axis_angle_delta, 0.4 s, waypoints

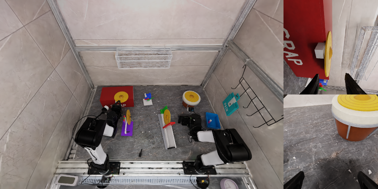R 354 -289 57, 86 0 -52, -3 -100 -6, 95. L 419 242 139, 99 -10 -9, 9 -1 100, 45. Camera -116 60 901, 64 0 -77, 0 -100 0

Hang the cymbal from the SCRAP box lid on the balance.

right position: 0.0 0.0 0.0
left position: 3.1 0.0 -0.5; rotation: 0.41 0.78 0.47 1.2; gripper: 4.6
